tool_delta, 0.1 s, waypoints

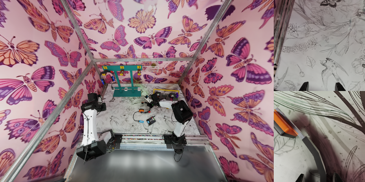R 126 854 476, -39 84 37, 71 2 70, 35. L -337 656 330, -11 91 40, 97 0 25, 33. Camera 872, -2 78 63, 100 2 0

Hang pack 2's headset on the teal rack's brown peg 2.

R504504501496502501499 L500500499499501500501
